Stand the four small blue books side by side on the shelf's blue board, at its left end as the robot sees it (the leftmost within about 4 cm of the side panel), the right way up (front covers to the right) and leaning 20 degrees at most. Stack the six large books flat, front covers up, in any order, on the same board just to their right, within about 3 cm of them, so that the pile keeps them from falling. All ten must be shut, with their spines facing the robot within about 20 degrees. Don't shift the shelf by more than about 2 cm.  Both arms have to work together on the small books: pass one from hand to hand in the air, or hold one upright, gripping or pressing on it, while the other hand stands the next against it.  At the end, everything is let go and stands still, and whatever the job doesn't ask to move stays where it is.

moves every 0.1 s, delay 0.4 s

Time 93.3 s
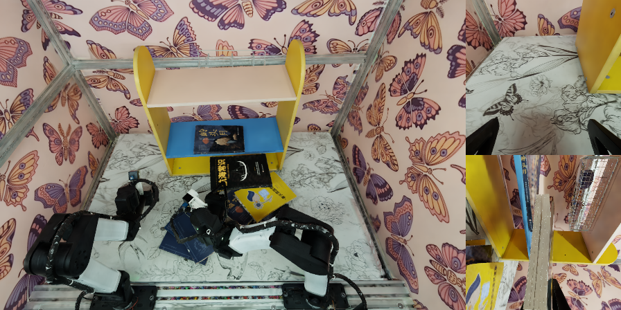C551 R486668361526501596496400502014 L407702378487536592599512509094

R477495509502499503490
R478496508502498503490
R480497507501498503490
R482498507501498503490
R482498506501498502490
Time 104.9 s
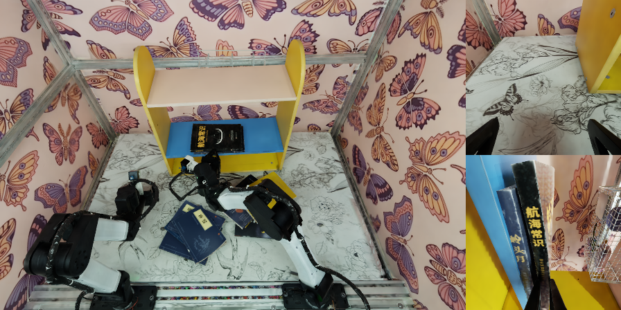C551 R479675404514504599503400504009 L407702378487536592599512509094

R499452459503485513518
R505448467503485515500
R511459470501484513500
R517472470499484510500
R516474474499484509500
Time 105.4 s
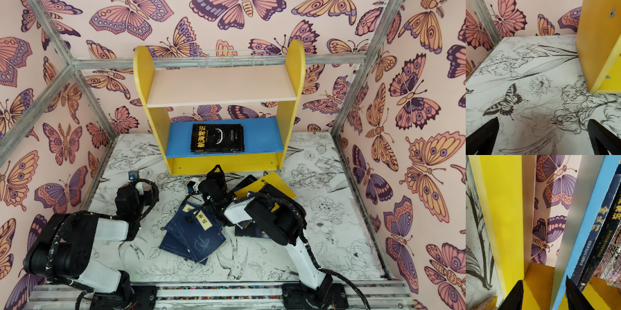C551 R483690389504518598489402518043 L407702378487536592599512509094

R514472479500485510500
R512472479500485509500
R511472478500485509500
R515473476500484508500
R520475473499483507500
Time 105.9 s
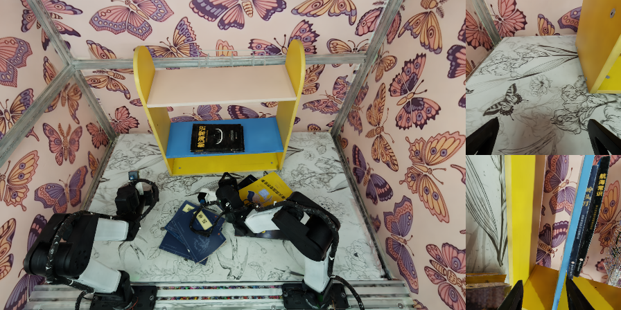C551 R493689379487528595487404526043 L407702378487536592599512509094

R521477472499482506500
R520477472499481506500
R520479471500481506500
R516481473500482505500
R516481472501481505500
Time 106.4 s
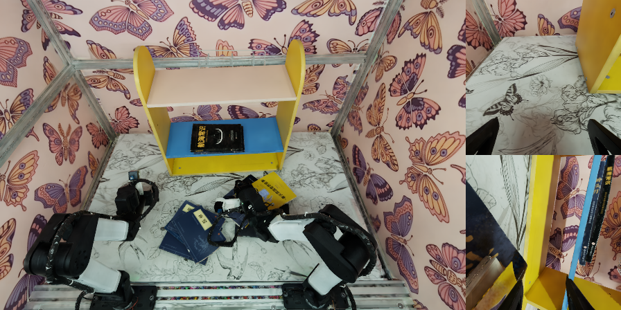C551 R505690371473537589485407534043 L407702378487536592599512509094

R517481472501480505500
R511482477503483504500
R510483476504481503500
R511486474505479502500
R522490477506482501500
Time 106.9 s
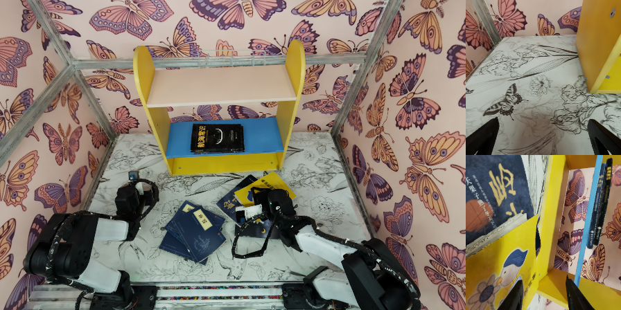C551 R519690362459544580482410540043 L407702378487536592599512509094

R524492479508483501500
R511493483508485500500
R507500486506488501500
R504503489506491501500
R509506493505495501500
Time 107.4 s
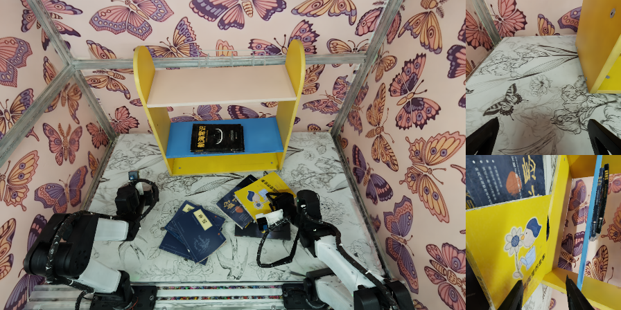C551 R533690356450545574479411540043 L407702378487536592599512509094

R508504495505496500500
R503497498507496500500
R502494500508497500500
R500495500508497500500
R501494501508498500500
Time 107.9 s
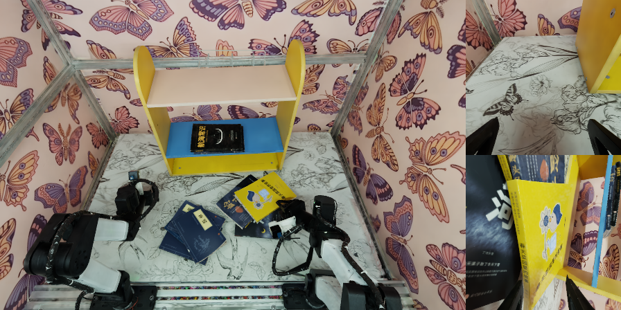C551 R540698353447548570479413545043 L407702378487536592599512509094

R500491502508498499500
R500490503509498499500
R500491503508499499500
R501493502507499500500
R500490503508499500500
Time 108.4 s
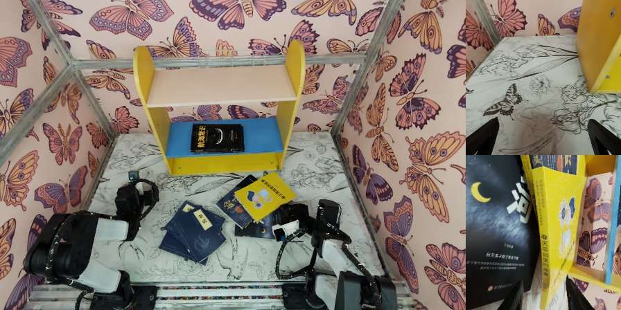C551 R543702351448550569480414547043 L407702378487536592599512509094

R498488504509498500500
R496486504510497499500
R495485505509497499500
R495485505509497499500
R495485505509497499500
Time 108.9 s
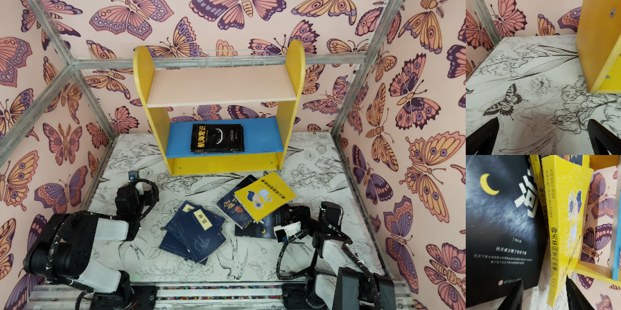C551 R545704351449551569482415549043 L407702378487536592599512509094

R496486504508497499500
R497490503506498500500
R497495501503498500500
R498499500
R498500499
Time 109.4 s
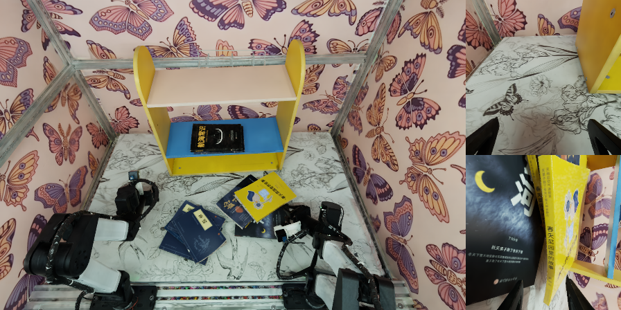C551 R545701352449548572481413545043 L407702378487536592599512509094

hold
hold
hold
hold
R500502506501502499500
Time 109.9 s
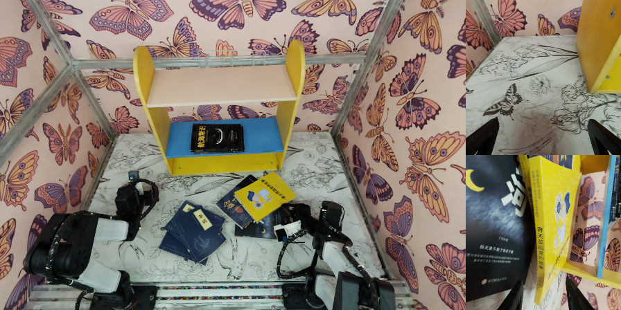C551 R544700352448545572480411542043 L407702378487536592599512509094

R499503513502504499500
R497506515502505499500
R498507517502506499500
R498505517503506498500
R499505518503506498500
R498505517503505498500
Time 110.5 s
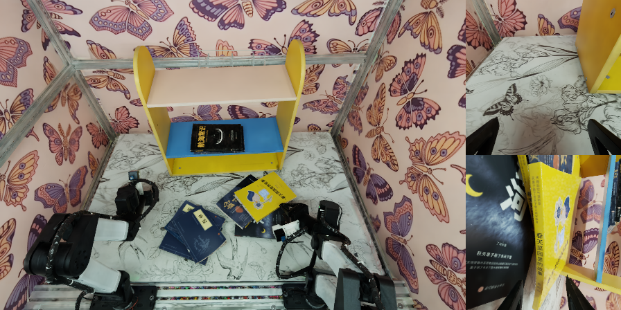C551 R542701353446545571479411541043 L407702378487536592599512509094

R498506516502505499500
R497503517502505499500
R498500518502505499500
R497495520504504500500
R497492522505503500500
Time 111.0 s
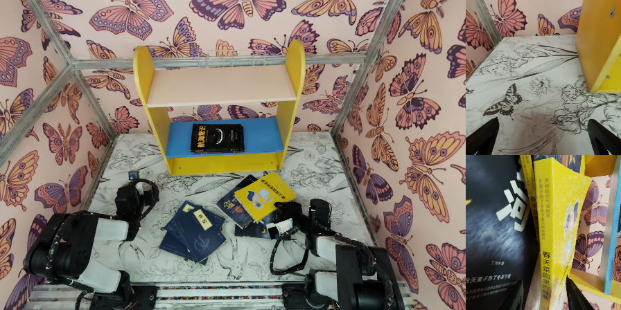C551 R538706356447546571478412541043 L407702378487536592599512509094

R499494520505503500500
R502498516503504500500
R504498513502504499484
R504497511502504499484
R505499509500504499491
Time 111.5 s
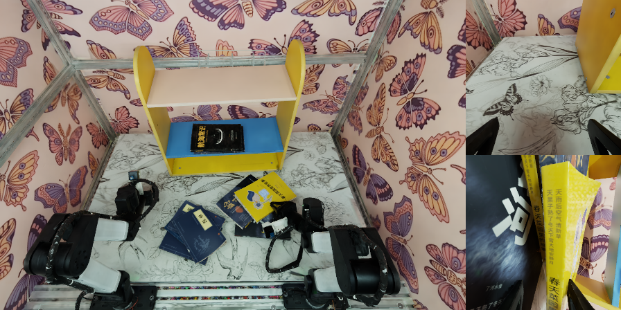C551 R534708358446547570478412541043 L407702378487536592599512509094

R506503506498505499500
R506503506498505499500
R506503506498505499500
R504495508501504502494
R502487509504504505494
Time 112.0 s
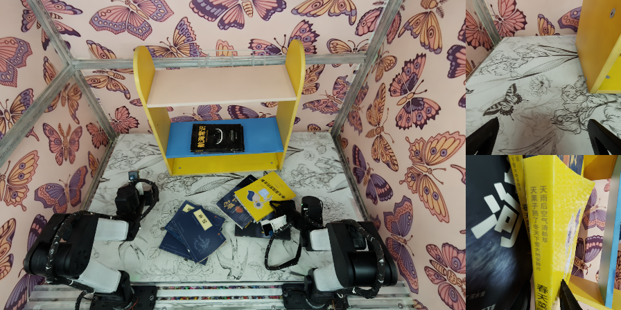C551 R534706360445544571478410538028 L407702378487536592599512509094

R501483508507503507488
R501479507509503507489
R501481504509502506488
R502488499506501504492
R502494497504501503485
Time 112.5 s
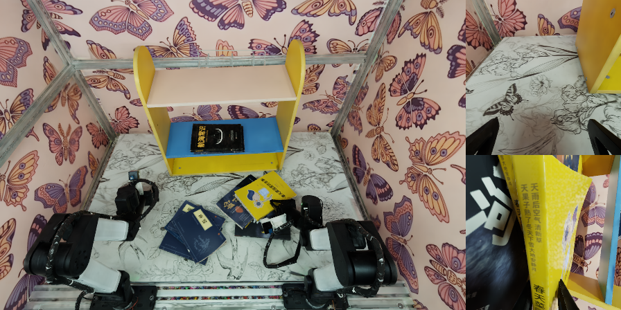C551 R534704362447541574481409537022 L407702378487536592599512509094

R501500495501500502487
R501500496501499501487
R501500496501499501487
R500500496
R500500496
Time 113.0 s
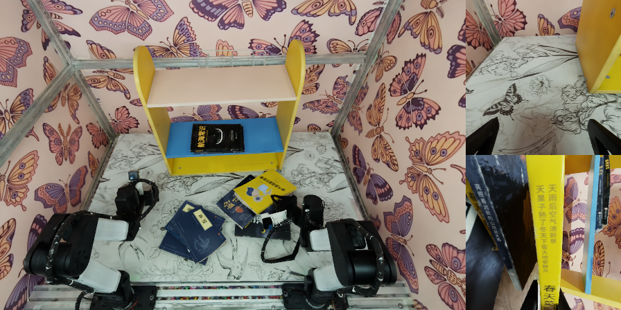C551 R534699364446532578487405529014 L407702378487536592599512509094

R500500496
R500500497
R499500498
hold
hold
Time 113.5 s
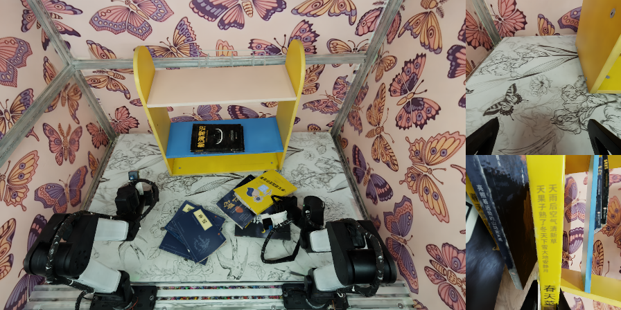C551 R535699363446531579487405529014 L407702378487536592599512509094

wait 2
R505494502500508500490
R512488504501516500490
R520482508501524499490
R525479512502529499490
R517463514507529499490
R508448512513527500490
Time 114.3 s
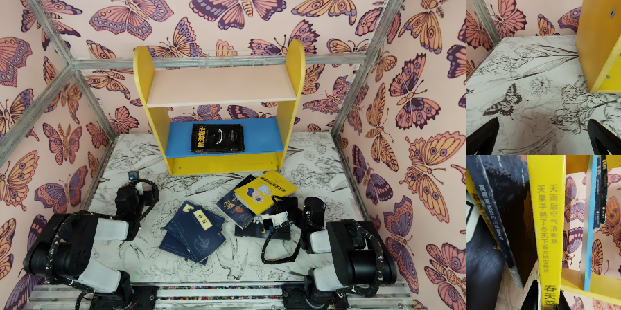C551 R535698362448530580488405529013 L407702378487536592599512509094

R496440511516525501490
R492437514518525502490
R487437517517525503490
R485433518518525504490
R479430517519525506490
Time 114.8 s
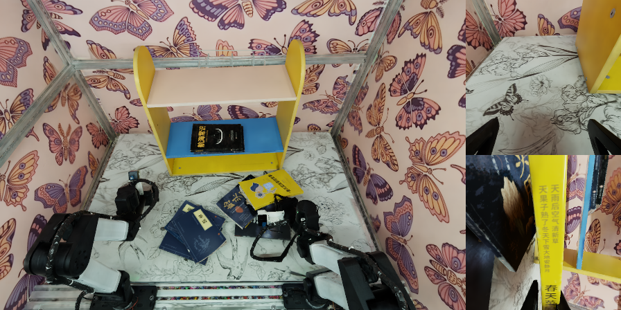C551 R535691362469529590491404528013 L407702378487536592599512509094

R473429515519525507490
R474436513518522509490
R478441512517519511490
R482445510516518512490
R479446509515515512490
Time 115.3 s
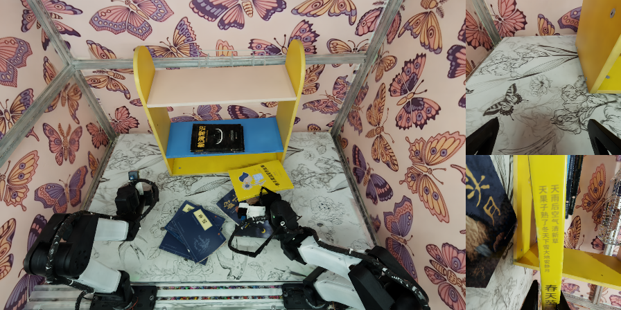C551 R519680364482522596489403520013 L407702378487536592599512509094

R471450508515513513490
R467454508514512513490
R465460507513512512490
R477462505511511512490
R481463505511509512490
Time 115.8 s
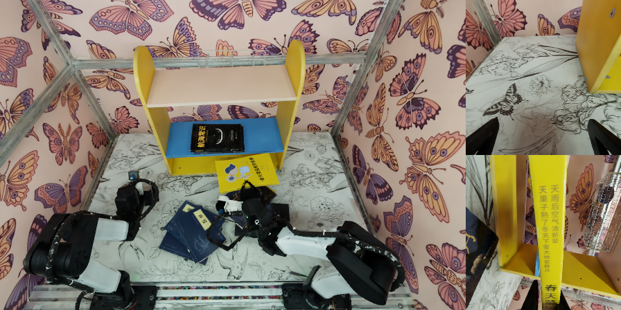C551 R506673366492514599489401513013 L407702378487536592599512509094

R484465504510508512490
R481467504509506512490
R486468502508505511490
R489468502508505511490
R490468502508506511490
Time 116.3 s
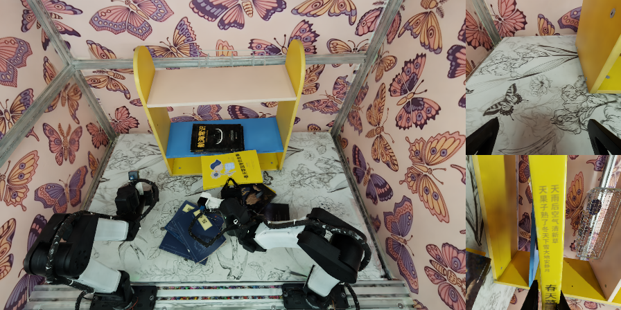C551 R493672367495509599490401508013 L407702378487536592599512509094

R488470502508505511490
R489470502507505510490
R490470502507505510490
R491469502507505511490
R491470501507505510490
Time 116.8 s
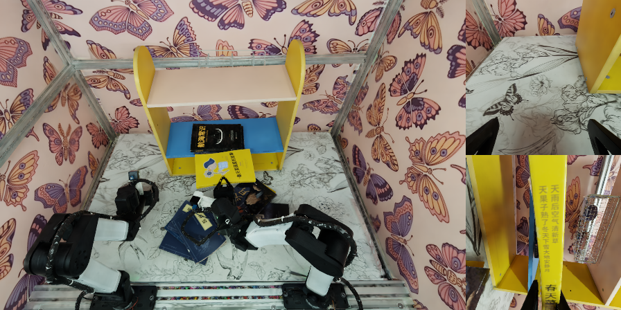C551 R487672367495508600491401507013 L407702378487536592599512509094

R492471501507504510490
R495470501507505510490
R497469501507505511490
R498469500506505511490
R499469500506505511490
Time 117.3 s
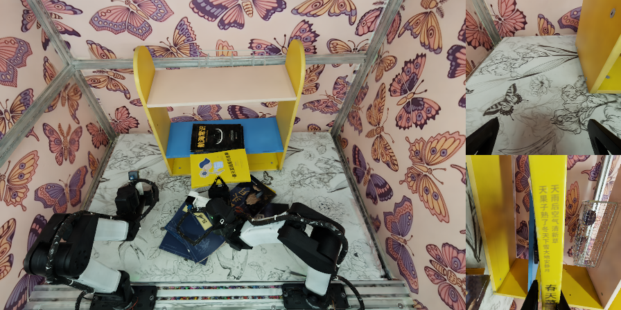C551 R484672368494507600491401507013 L407702378487536592599512509094

R499469500506505510490
R499470500506505510490
R500473500506504510490
R502481500504503507490
R503489500502502504490
R502493500
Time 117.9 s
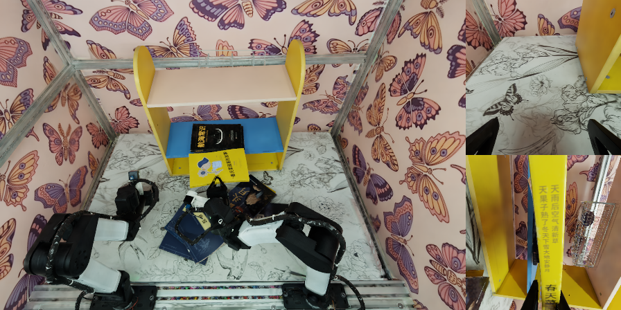C551 R483670368495505600494400505013 L407702378487536592599512509094

R500495500
R500495500
R500496500
R500496500
R499497500
